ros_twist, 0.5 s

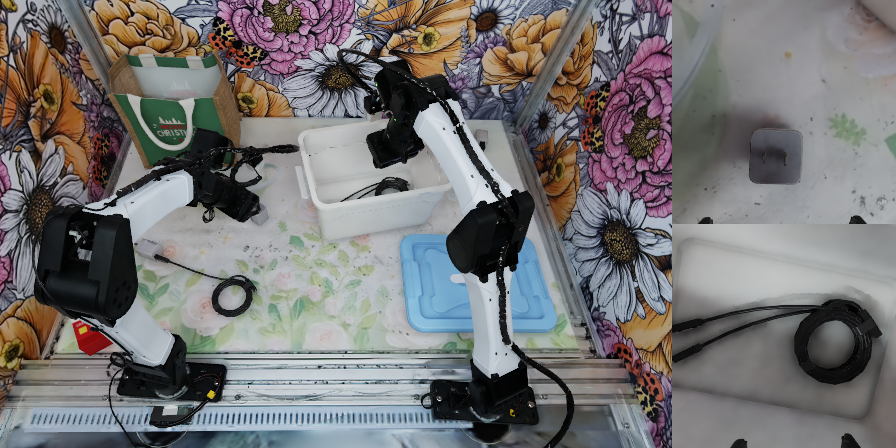R 446 -91 195, 31 13 -94, 48 -88 4, 40. L 372 216 100, 41 -27 -87, -52 -85 2, 60. Camera -162 -7 844, 55 2 -83, 6 -100 2

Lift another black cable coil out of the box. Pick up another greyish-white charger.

right_twist: {linear: {x: 0.021, y: -0.014, z: -0.111}, angular: {x: -0.18, y: 0.17, z: 0.42}}
right_gripper: {position: 0.040}
left_twist: {linear: {x: 0.017, y: -0.009, z: -0.053}, angular: {x: 0.00, y: -0.02, z: 0.02}}
left_gripper: {position: 0.060}
